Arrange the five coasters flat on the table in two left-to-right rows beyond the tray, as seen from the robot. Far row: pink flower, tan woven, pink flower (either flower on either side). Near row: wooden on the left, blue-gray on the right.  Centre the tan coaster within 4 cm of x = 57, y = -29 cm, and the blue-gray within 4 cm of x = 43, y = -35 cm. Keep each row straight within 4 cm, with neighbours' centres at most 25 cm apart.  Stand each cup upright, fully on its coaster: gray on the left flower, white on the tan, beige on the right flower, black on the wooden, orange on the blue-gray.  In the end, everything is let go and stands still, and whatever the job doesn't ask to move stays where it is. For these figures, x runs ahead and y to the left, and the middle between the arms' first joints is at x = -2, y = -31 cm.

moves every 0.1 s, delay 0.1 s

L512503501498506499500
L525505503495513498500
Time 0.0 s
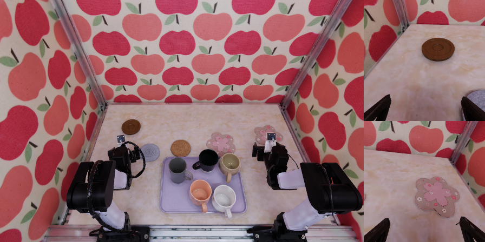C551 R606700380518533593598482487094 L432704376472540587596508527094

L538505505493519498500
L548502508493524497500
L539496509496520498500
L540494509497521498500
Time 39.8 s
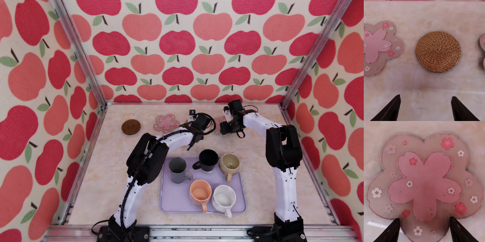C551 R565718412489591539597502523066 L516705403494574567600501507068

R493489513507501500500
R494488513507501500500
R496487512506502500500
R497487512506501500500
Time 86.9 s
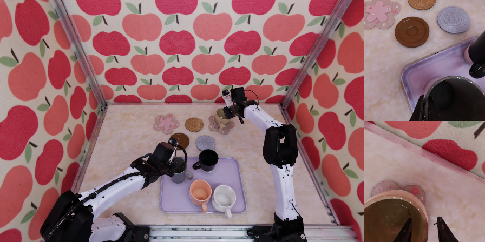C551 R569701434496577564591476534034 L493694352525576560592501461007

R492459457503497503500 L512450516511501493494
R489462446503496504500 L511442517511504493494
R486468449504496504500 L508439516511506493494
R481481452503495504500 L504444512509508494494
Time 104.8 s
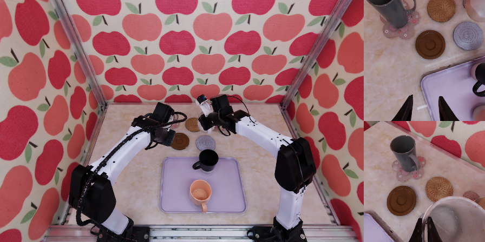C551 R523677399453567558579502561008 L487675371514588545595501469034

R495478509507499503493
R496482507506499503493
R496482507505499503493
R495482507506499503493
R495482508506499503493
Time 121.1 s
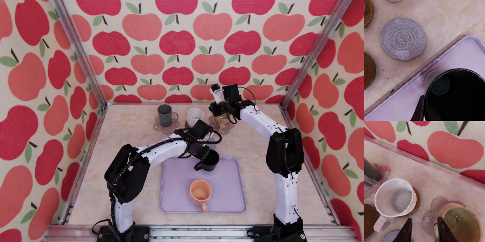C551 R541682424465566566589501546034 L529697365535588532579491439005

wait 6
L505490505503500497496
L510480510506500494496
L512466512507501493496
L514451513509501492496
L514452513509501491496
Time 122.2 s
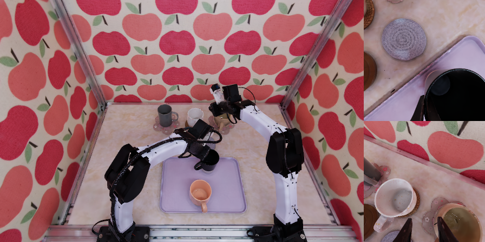C551 R541682424465566566589501546034 L529695366535588532579491439005

L507450514508501492496
L498451514506502494496
L488453523506502494496
L481456532507501493496
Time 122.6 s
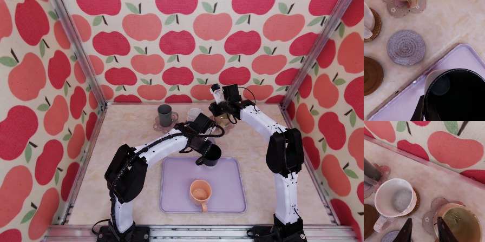C551 R541682424465566566589501546034 L529687369536587534578492438005

L477465534507501494496
L477470533506501494496
L480472532505502494496
L483474532505503494496
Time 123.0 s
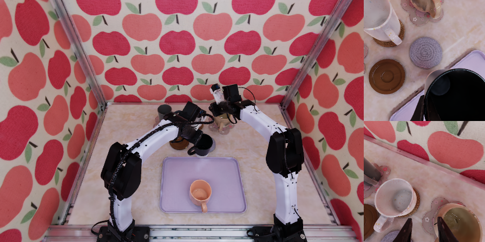C551 R541682424465566566589501546034 L519683379535586537580493441005

L481476534505502494496
L479478534505502495496
L480478534505502494496
R500499485499499499500 L480478534506502494496
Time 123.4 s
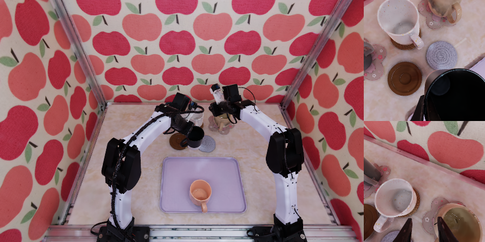C551 R541682424465566566589501546034 L509681390533586538582494443005

R499499471498499499500 L480479534506501494496
R500499457496498498500 L490482523505502495496
R497490450497498498500 L499484512504502495496
R494481449499497499500 L505486503503503495496
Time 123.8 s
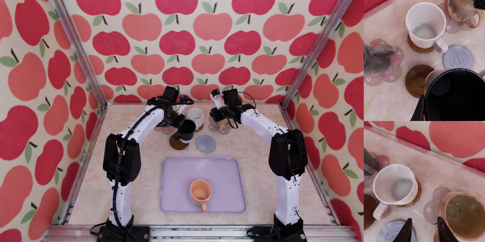C551 R542687415467571562588501547034 L500682398531587539584495445005

R496482462 L509485500503503494496
R498489461498499500500 L509483502504503494496
R500496458496500499500 L509483503504503494496
R501501449494500498500 L509483503505503494496
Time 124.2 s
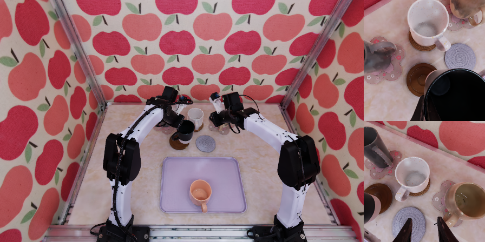C551 R541683404465571561587500549034 L500683398531587538583494445005

R500497458496500499500 L510483503505503494496
R500495458496500499500 L510482504505503494496
R502497455495500498500 L509483504505502494496
R503502447493500497500 L507484505505502495496
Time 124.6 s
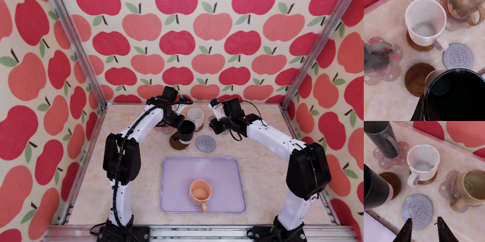C551 R540681392465573559586500551034 L501682397534587537582492444005

R503502455494500498500 L505485505505501497496
R504502455494500498500 L501490501503500499496
R505503454494500498500 L499496498500500500496
R504505446493500496500 L497501495498500501496
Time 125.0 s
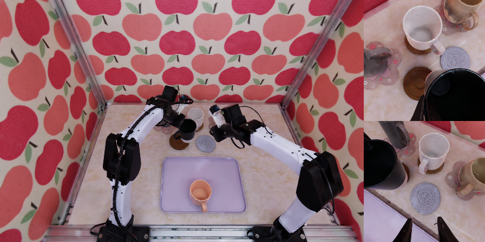C551 R539681380465575556585500553034 L502681398536585538582491443005

R504504456494500497500 L497501495
R505503456494501497500 L497502495
R507506454493502496500 L497501495
R507509446492501495500 L497501495
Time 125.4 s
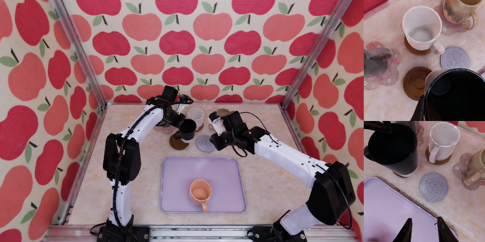C551 R538679369466578553584500554034 L503681398536585538581491443005

R507507456493501496500 L496502495
R510507457493502496500 L496501495
R511508455493502496500 L497501495
R509510445492501495500 L497501496
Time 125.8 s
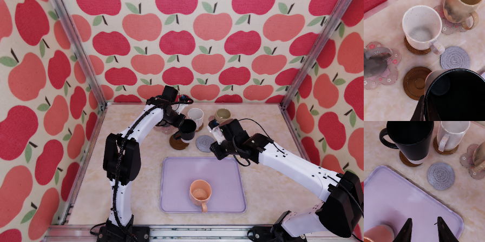C551 R537679357466580550583500556034 L502682398536585538581491443005

R510509456493501495500 L497501497
R511508458493502495500 L497504496498499502496
R512511457493503494500 L496508494497499502496
R512512448493502493500 L495511493496499503496
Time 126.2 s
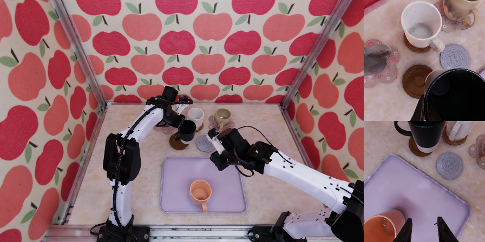C551 R536678345466582547582501557034 L502682397535586536581491443005

R513510459494503494500 L495511494496499503496
R515509461494503494500 L496509495497499502496
R515510462494504494500 L496508496498499502496
R513511459494502494500 L497507497
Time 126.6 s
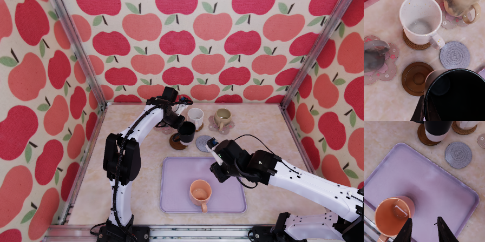C551 R535677333467584543581502559034 L502683396535587534582490443005

R514510463495502494500 L497507498
R516511475496504494500 L497505499
R515511480497503494500 L498504499
R514511482497502494500 L498502500
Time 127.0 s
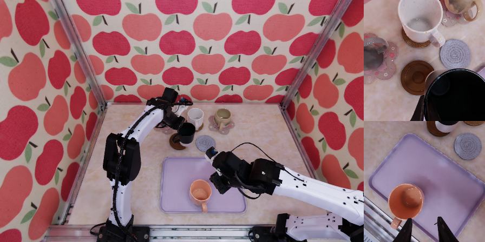C551 R534677325467585541580503560034 L501684395534588533582490443005

R513509482497501494500 L498501501
R513509483498500495500
R513507485498501495500
R512507486499501495500
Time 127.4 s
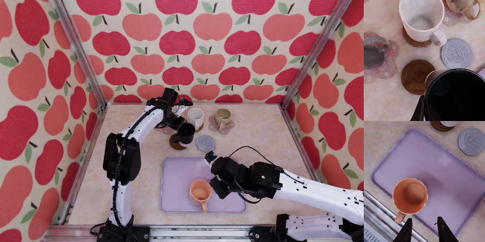C551 R533677320467586539579503561034 L501685395533588534582491443005

R512508487499501495500
R512507487499500495500
R513507491499501495500
R514507493499501496500
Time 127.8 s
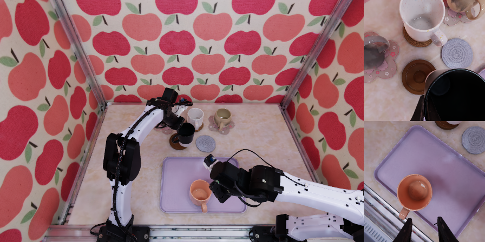C551 R533678317467586538578502563034 L501685395533588534582491444005

R514506496499502496500
R514506496499502496500
R514507496499502495500
R514507496499502495500
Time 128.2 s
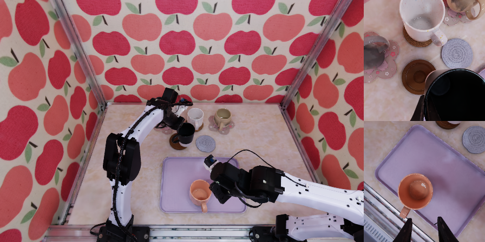C551 R533678317467586538578502562034 L501685395533588534582491444005

R512507496499501496500
R509506497500501497500
R505504499
R501502500
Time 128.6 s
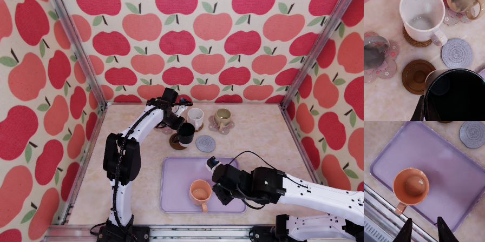C551 R536679316470587538579500561034 L501685395533588534582491444005

hold
hold
hold
R488504497500496501500 L497494503
R476507494500494502500 L494488505499500500496
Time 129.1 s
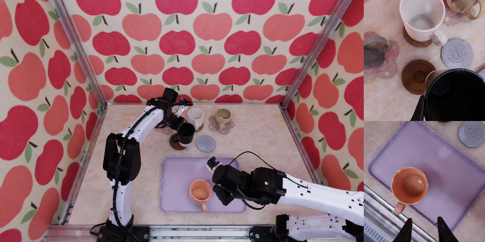C551 R536679316470587539579500561034 L501685395533588534582491444005

R464514489500490502500 L491489513
R458518487500489502500 L488492522501500499496
R461516488500489503500 L488504524
R468513490500491502500 L489525521497500500496
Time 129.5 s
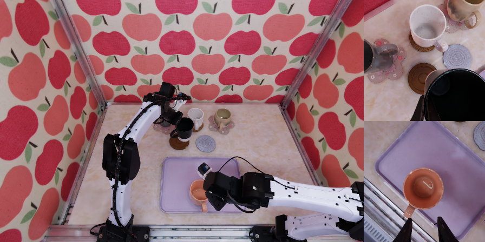C551 R527685312468588535573499568034 L497677400533586539583493445005

R474510491500492502500 L493535518496501500496
R478509491499493501500 L497534516497502499496
R483506494499494501500 L500525514
R488503497499496501500 L501525511
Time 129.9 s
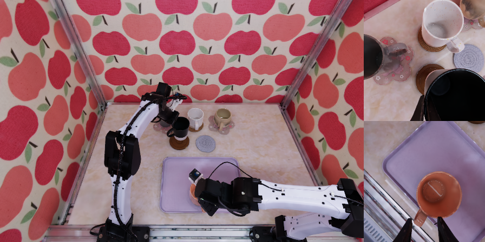C551 R522688309467588534570499572034 L494683404531587537584493446005

R490500498499497502500 L503526507498502498496
R491499498499497502500 L503529504497501499496
R492499498499497502500 L503527503496501499496
R492500498499497501500 L503526503496501499496
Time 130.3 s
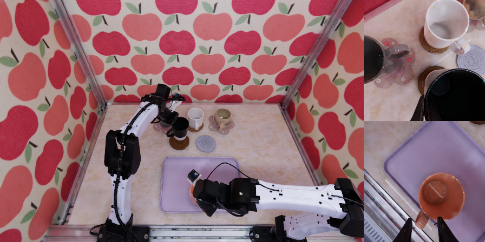C551 R521688309466588534569499572034 L494686405532587538583493445005

R493500498499497501500 L503525503496501499496
R495499498 L503527502496501499496
R496497499 L502529501495501499496
R497496500 L502528500495501499496
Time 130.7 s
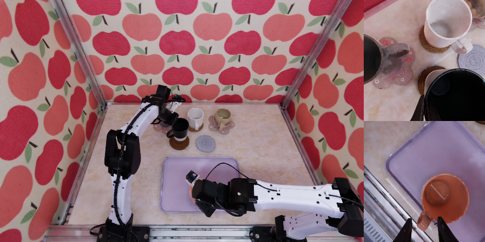C551 R520689309466588532567499574034 L494688405532587538583493445005

R498496500 L503524501496501499496
R498496501 L503521502496501499496
R499497501 L503519502497501499496
L503519502497501499496
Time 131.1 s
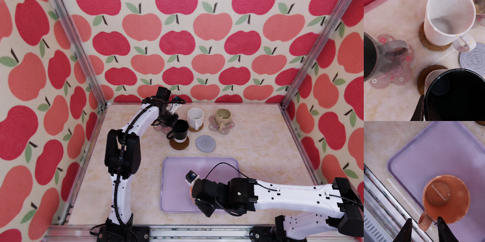C551 R520688309464588532567500574034 L493690404531588537583493445005

L503519502497501499496
L502517501496501499496
L502512500497501499496
L501504499
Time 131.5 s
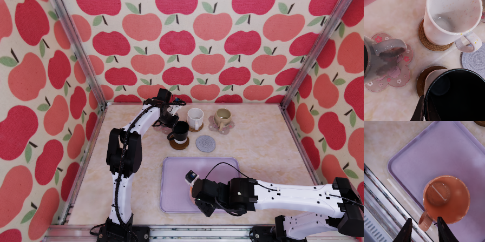C551 R520688309464588532567500574034 L494695405532589534583491445005

L500497500
L500495500
L499496500
L499496500
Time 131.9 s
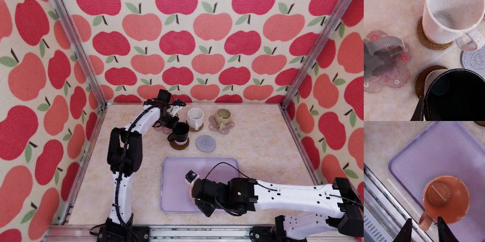C551 R520688309464588532567500574034 L494695405533588533583490445005

L500496500
L500496500
L500496500
L500496500
L500496500
L500496500
L500496500
L500496500
L500497500
L500497500
L500497500
L500497500
L500497500
R490506506501500502500 L499503499500500501496
R480514513501500503500 L498508497499500501496
R478525515 L496516492495500502496
R481535514 L494523486492499504496
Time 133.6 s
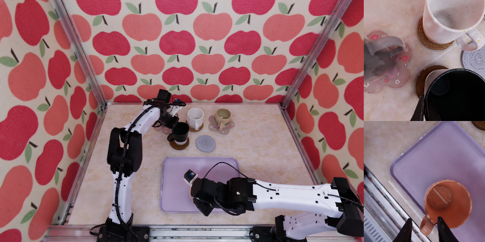C551 R516690311462586533567501574034 L494696405533589533583490445005

R491535507499499498500 L494511487493499504531
R499533502499499497500 L494501486493499503531
R501524500 L492486488495499503521
R502517500 L492471493499499501500
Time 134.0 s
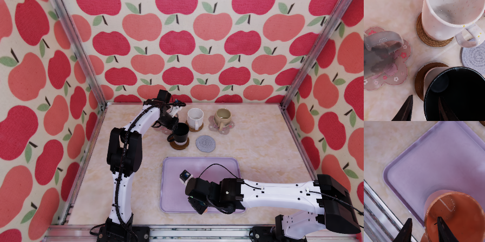C551 R514697313463587533567500574034 L494694403532589531583489445035

R501513500 L492478495
R502513500 L481484490500496502500
R503514500499500497500 L469492486498493504500
R503514500499500497500 L465499483497492505500
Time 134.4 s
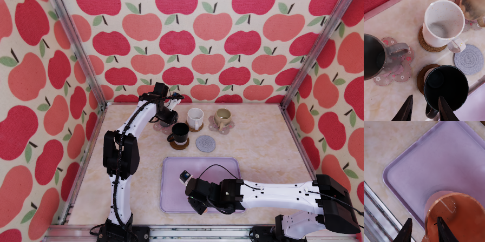C551 R513697313462586533567501574034 L491681403534586538584491446035

R503512499499500497500 L459502482497490506500
R502508500 L457506481496490506500
R501503500 L454509481496489507500
L465513487496491507500
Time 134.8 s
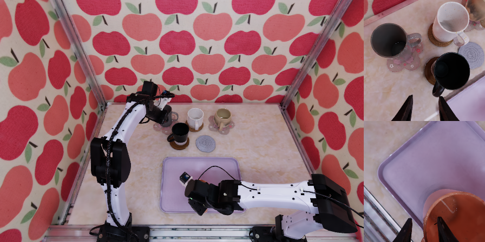C551 R514700313464587533567500574034 L479674398530585543588493453035

L464515485496491507500
L462518483495491507500
L455518479495489507500
L463516486496491507500
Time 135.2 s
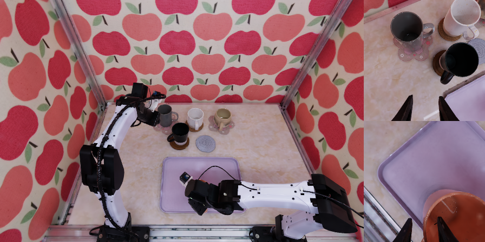C551 R514700313464587533567500574034 L469673393525586545591495460035

L464517486497491507500
L466520487496492507500
L465524485495492507500
L465522488496492506500
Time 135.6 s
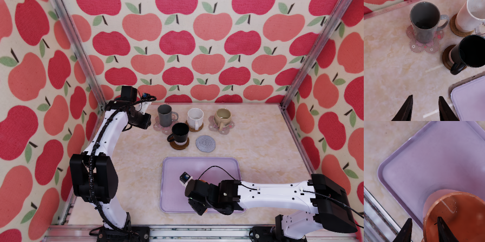C551 R514700313464587533567500574034 L460672389520585548594497467035

L474521491496494506500
L480523492495496505500
L483524493495496505500
L483526493494496505500
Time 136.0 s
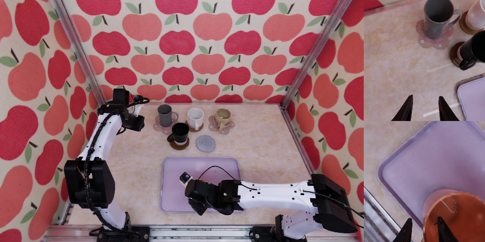C551 R514700313464587533567500574034 L455672386517585550596498471035

L483526493494496505500
L484524494495497505500
L484524493495496505500
L484524492494496505500
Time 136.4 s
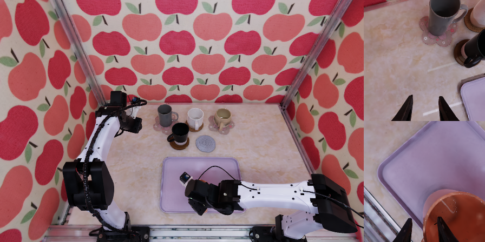C551 R514700313464587533567500574034 L452673385515585550596498473035

L486523493494497505500
L488522495494497504500
L490522496494498504500
L492522496495498504500
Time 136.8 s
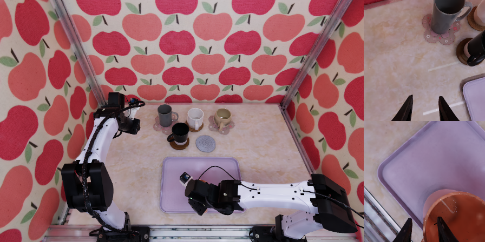C551 R514700313464587533567500574034 L450674384514586550597499474035

L492521496495498504500
L492521496494498504500
L493517497495498504500
L495514499496499503500
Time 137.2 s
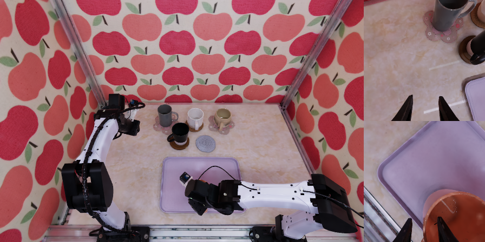C551 R514700313464587533567500574034 L449676384512586549597501475035

L497513499496499502500
L499510500497500500500
L500507500
L500503500
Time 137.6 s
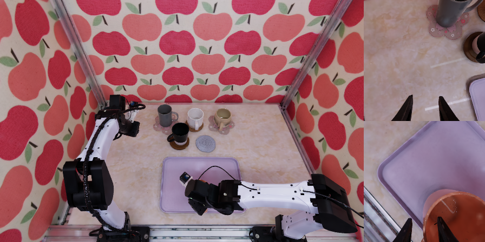C551 R514700313464587533567500574034 L448679383510588546597502476035

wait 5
L502499500
L502499500
hold
hold
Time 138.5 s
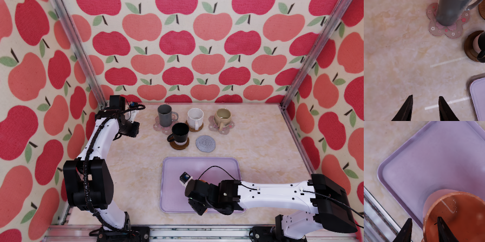C551 R514700313464587533567500574034 L448679383510588546597501476035

hold
hold
hold
R500500500500500500466
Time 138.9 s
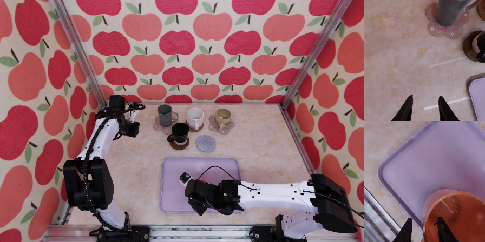C551 R514700313464587533567500574034 L448679383511588546597501476035

R500500500500500500466
R500500500500500500487
R500499500500500500495
R500500500500500500495
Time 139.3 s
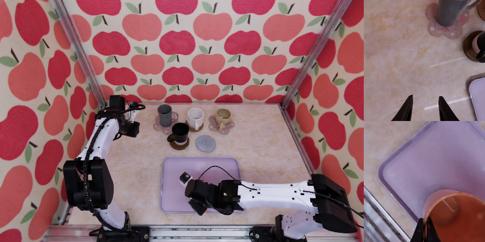C551 R514700313464588532567500574006 L448679383511588546597501476035

R500499500500500500495
R494492502501500503495
R487485505502500506495
R485471506503500508495
R482458507504500510495
R482448512504499510495
R482440518505499511495
R486444531506499511495
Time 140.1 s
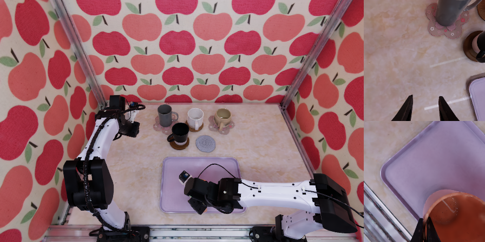C551 R513697313464588532567501574006 L448679383511588546597501476035

R492451541506500510495
R494459541506499509495
R495463543506499509495
R492465543507498509495
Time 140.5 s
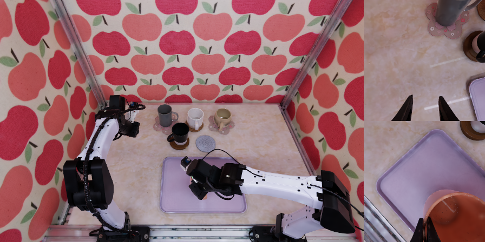C551 R515690326464587533569501572006 L448679383511588546597501476035

R490467544507499509495
R490468547507499508495
R490470548507499507495
R491471546507499507495
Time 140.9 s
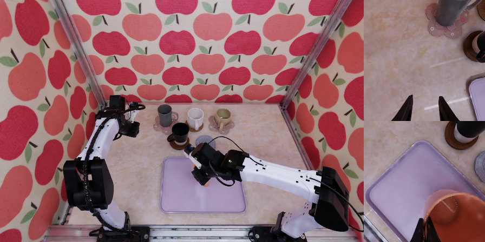C551 R517687337464587534571502570006 L448679383511588546597501476035

R492470548508499507495
R492470549508500507495
R492469548508500507495
R492470548508500507495
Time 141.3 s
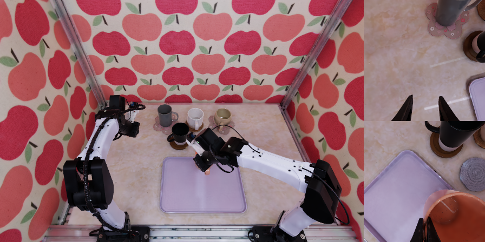C551 R520686350465587536573501568006 L448679383511588546597501476035

R492470544508500507495
R491471535508499507495
R491477522507499506495
R491481512506499505495
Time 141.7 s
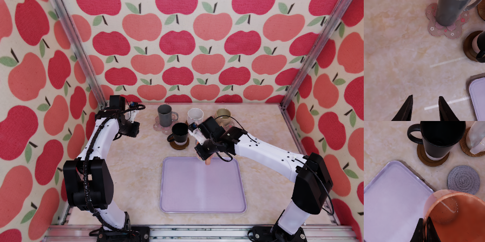C551 R521686360466587537575501566006 L448679383511588546597501476035

R489481509506499505495
R488480510506499505495
R488480511506499506495
R488479512507499506495
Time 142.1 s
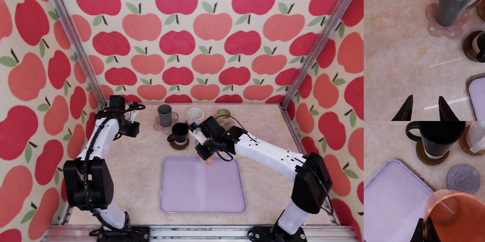C551 R522687360467588535575501566006 L448679383511588546597501476035

R489482510506499505495
R491485508505499504495
R493488506504499503495
R493489506504499503495
R493489507504499503495
R493488507504499503495
R493488507504499503495
R492488507504499503495
R494490506503499503495
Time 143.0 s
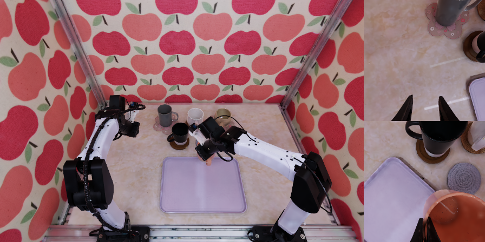C551 R522687359468588535575501567006 L448679383511588546597501476035

R495492504503499502495
R497496502501500501495
R498499501
R500501500500500500495
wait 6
R502495508
R503491515499500499495
R504490529
